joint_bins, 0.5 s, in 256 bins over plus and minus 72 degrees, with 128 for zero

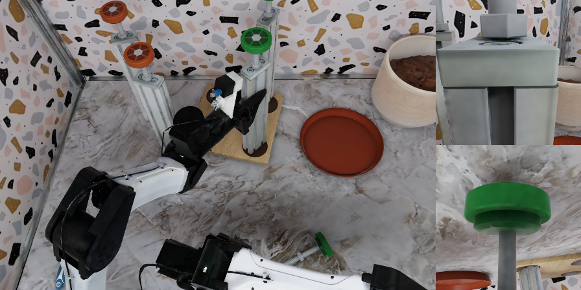R joints 72 111 85 -60 31 -87, 197 27 105, 52 -11 -85, 35 93 9, 20. L joints -29 120 72 56 16 -2, 503 -15 251, 71 -69 14, -69 -72 0, 36. Camera 0 -10 853, 51 10 -85, 6 -100 -8

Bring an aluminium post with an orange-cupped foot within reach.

101 125 115 143 58 125 0 128 128 128 128 128 128 98
